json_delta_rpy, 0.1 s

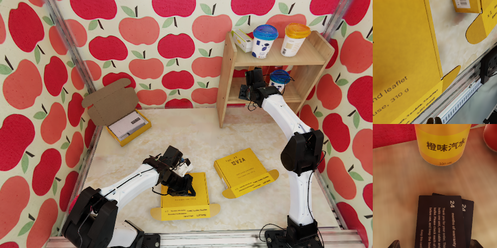R 597 -229 245, 76 -22 -61, -28 -96 -1, 61. L 159 73 109, -16 -65 -74, -16 -73 67, 0. Camera -132 100 888, 64 -1 -77, -3 -100 -1

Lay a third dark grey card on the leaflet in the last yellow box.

{"right": {"rotation": {"roll": -0.2, "pitch": 0.0, "yaw": -0.1}}}
